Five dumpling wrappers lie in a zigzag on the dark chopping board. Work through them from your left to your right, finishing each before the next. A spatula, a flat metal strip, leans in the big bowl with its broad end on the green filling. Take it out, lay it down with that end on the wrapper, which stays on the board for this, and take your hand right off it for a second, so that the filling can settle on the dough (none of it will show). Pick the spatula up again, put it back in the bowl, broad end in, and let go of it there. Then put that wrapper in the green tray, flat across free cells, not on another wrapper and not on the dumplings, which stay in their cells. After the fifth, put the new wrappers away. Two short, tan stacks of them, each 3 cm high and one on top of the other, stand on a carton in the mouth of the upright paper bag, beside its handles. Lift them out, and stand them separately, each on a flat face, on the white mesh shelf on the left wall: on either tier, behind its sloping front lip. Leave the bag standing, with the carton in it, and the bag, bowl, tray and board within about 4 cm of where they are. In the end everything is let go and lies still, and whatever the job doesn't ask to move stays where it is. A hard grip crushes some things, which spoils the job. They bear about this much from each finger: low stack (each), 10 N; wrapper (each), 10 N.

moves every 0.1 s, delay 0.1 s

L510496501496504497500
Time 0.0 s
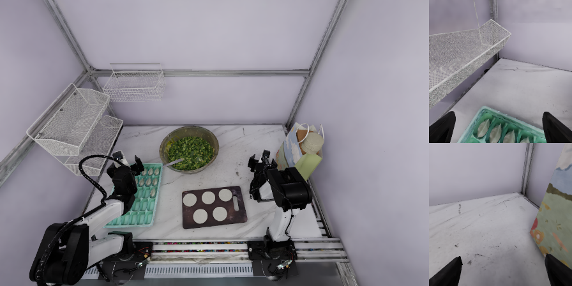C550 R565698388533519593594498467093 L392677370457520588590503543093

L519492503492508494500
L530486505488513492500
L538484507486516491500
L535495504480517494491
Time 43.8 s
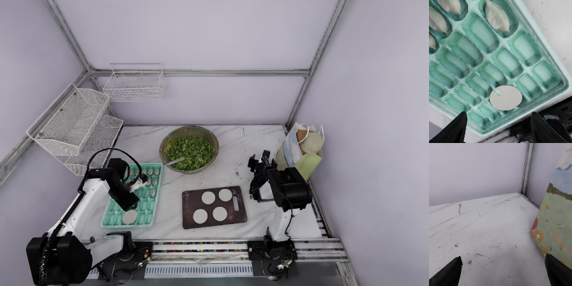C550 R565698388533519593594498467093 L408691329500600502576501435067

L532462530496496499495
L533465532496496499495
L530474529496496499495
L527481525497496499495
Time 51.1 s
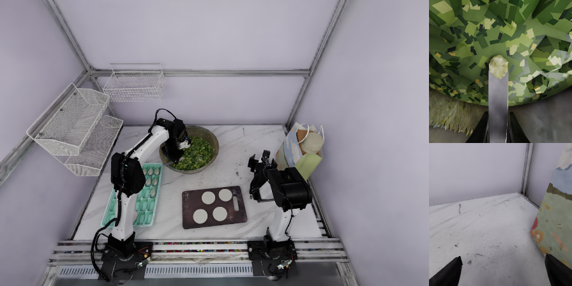C550 R565698388533519593594498467093 L448694379498600494576498435018

L501491501502501498500
L501481501504501496500
L504466493507503493500
L506452484510504491500
L510452471511505490500
L515462462510507490500
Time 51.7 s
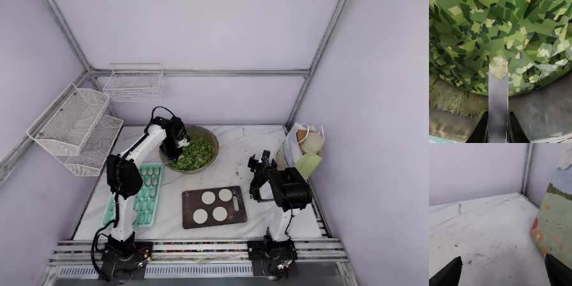C550 R565698388533519593594498467093 L447684375501600501575500434018

L519477458507508490500
L521490461505507491500
L522496463505506491500
L522497462505504491500
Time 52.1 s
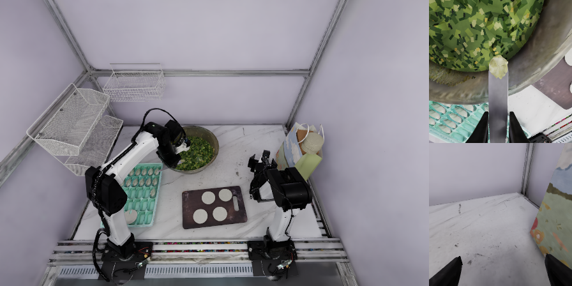C550 R565698388533519593594498467093 L451679362506600505570499428018

L522496462506504491500
L522495462506503491500
L521495463506503491500
L521500463505503491500
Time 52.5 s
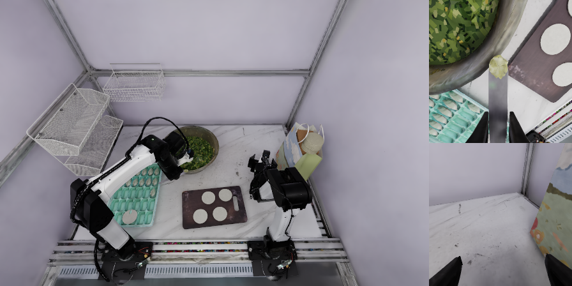C550 R565698388533519593594498467093 L457679346511599508564499423018

L520503463505502491500
L520506463505502491500
L519511465505502491500
L519515468506502491500
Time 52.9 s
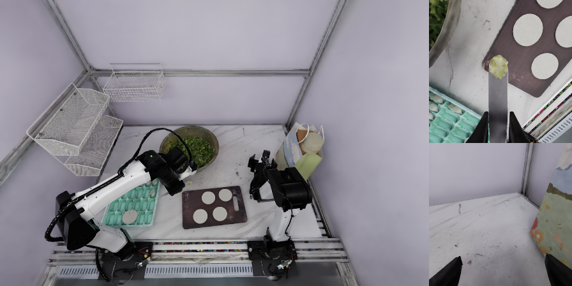C550 R565698388533519593594498467093 L461681331516598510559498419018

L519518470506502491500
L519523474506501491500
L519526479507501490500
L518528482507500489500
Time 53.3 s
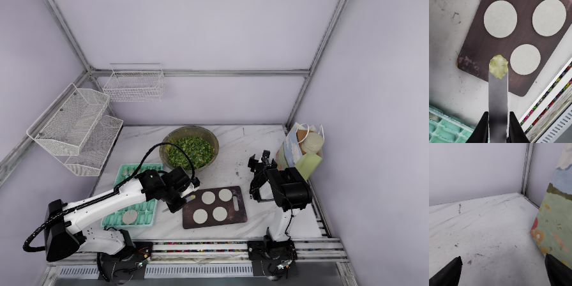C550 R565698388533519593594498467093 L464689319520597511554498416018

L517528487507500489500
L518525492507499489500
L517521496506499489500
L516513500506499490500
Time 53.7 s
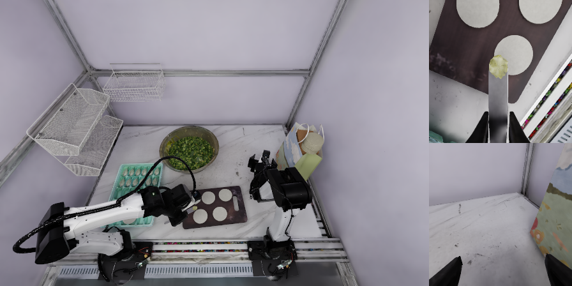C550 R565698388533519593594498467093 L466699312524596513552498415018

L514509501505499491500
L514507502505500491500
L511509500504500492500
L509509500504500493500
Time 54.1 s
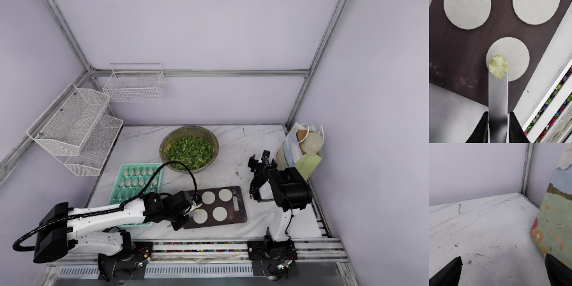C550 R565698388533519593594498467093 L468703311528595515552498414018

L509507500504500493500
L509505501504500493500
L509505501503500494500
L508505501503500494500
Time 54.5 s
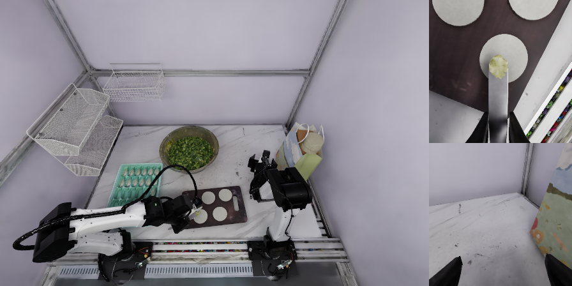C550 R565698388533519593594498467093 L468706310530594515551498414018

L508505501503500494500
L506504501503499495500
L506501502503499496500
L506499503502499496500
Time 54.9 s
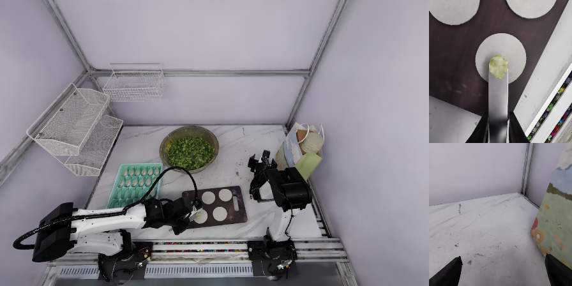C550 R565698388533519593594498467093 L469708309531594516551498414018

L506500503502499496500
L505500503502500496500
L505500503502500496500
L504500503502500497500
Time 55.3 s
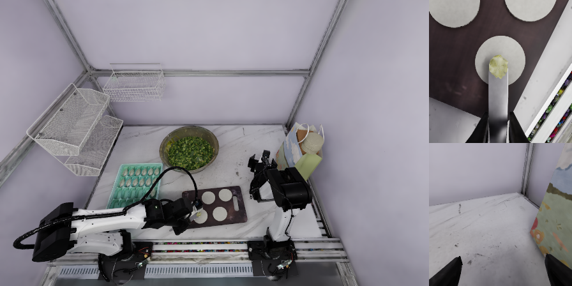C550 R565698388533519593594498467093 L470708310532593517551498414018

L503499502
L502498502
hold
hold
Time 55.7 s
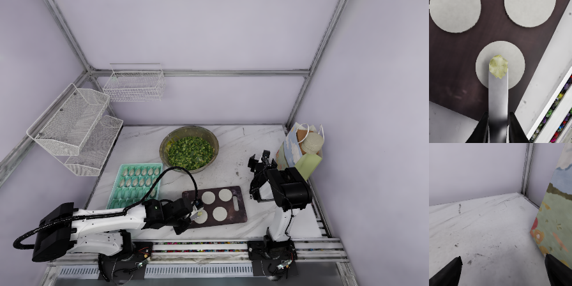C550 R565698388533519593594498467093 L470707310534592518551498414018

hold
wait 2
L500506500
L500509499
L500512499
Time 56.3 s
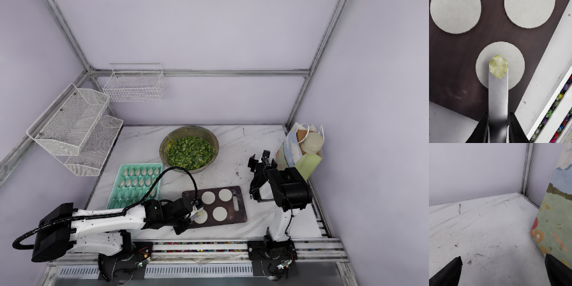C550 R565698388533519593594498467093 L470708310534592518551498414018

L502512500
L503509500
L503509500
L502509500
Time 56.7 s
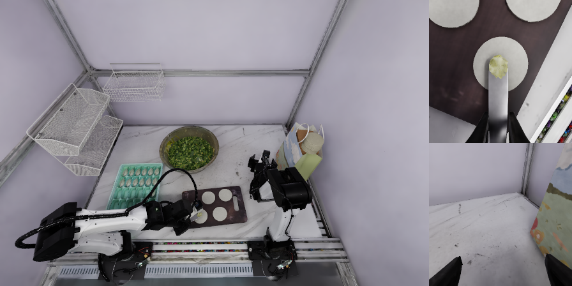C550 R565698388533519593594498467093 L470711310534592519551498414018

L502511500
L501509500
L502505500
L502503500
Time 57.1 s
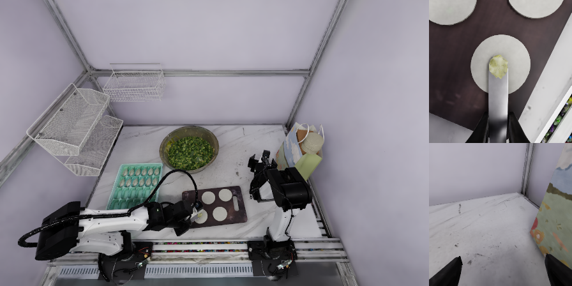C550 R565698388533519593594498467093 L470713310534592518551498414018

L501503500
L501503500499500501515
L500503499499500501515
L500503499499500501510
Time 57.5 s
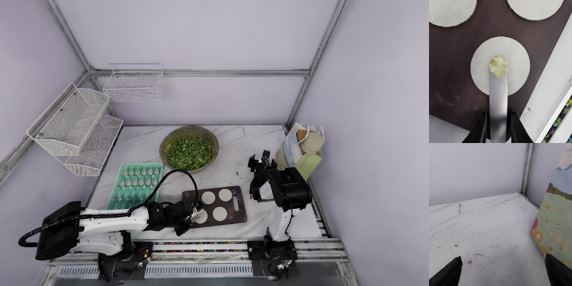C550 R565698388533519593594498467093 L470713310534592519551498414027

hold
hold
hold
hold
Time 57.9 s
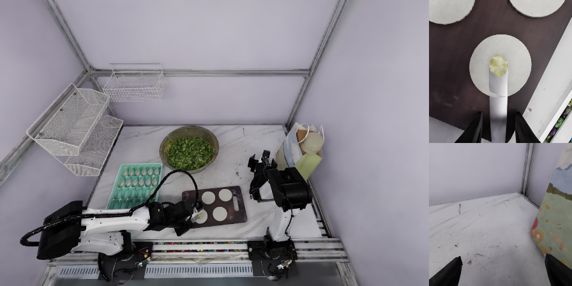C550 R565698388533519593594498467093 L470713310534592518551498414032

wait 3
L501490500500500499500
L501481500501500498500
L501471500
L502464500502500496500
L501469500
L497477498
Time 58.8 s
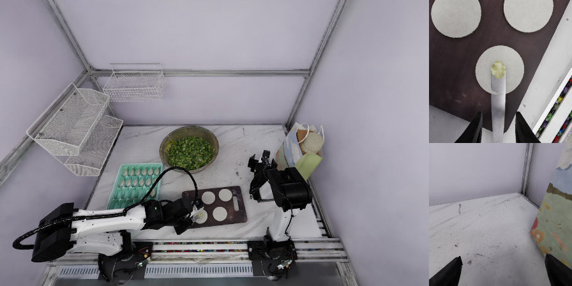C550 R565698388533519593594498467093 L472705311538590520551498414032

L495487498
L496492498
L498493499
L500493500
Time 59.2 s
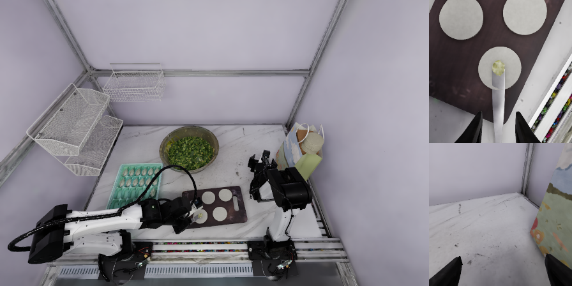C550 R565698388533519593594498467093 L471704310536591519551498414032

L501492500
L501492500
L501493501
L500495501
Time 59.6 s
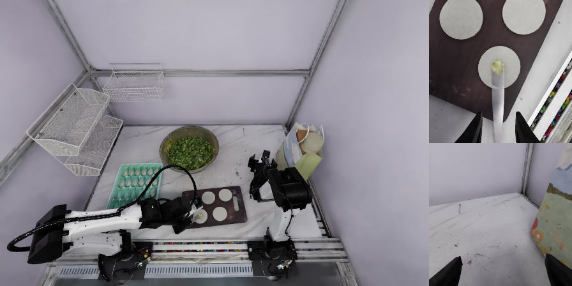C550 R565698388533519593594498467093 L471702310537591519551498414032

L500498501
hold
hold
hold
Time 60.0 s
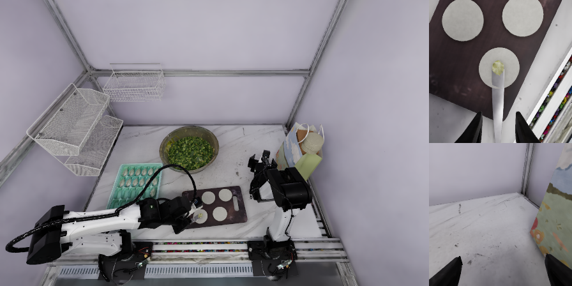C550 R565698388533519593594498467093 L471702310537591520551498414032

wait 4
L501511502
L503521503
L503532504
L501540502
L501534502
L503525503
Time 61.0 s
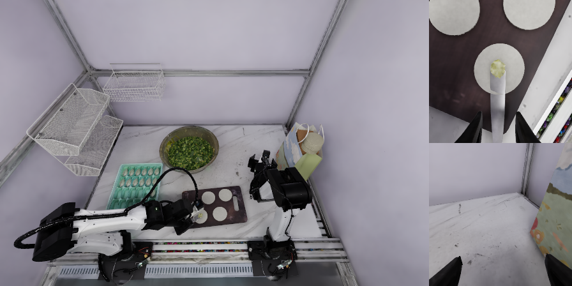C550 R565698388533519593594498467093 L471711310535592519551498414032

L503514503
L501510502
L499508501
L496509500
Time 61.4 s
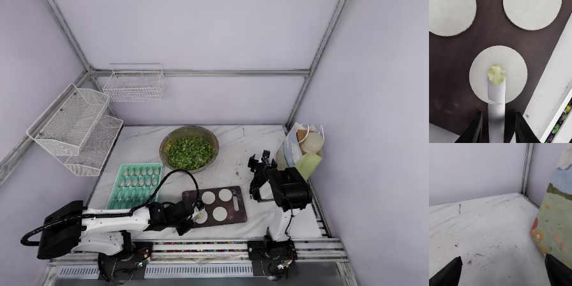C550 R565698388533519593594498467093 L473712311538590520551498414032

L495510500
L494511499
L495509499500501502495
L497506499500501501495
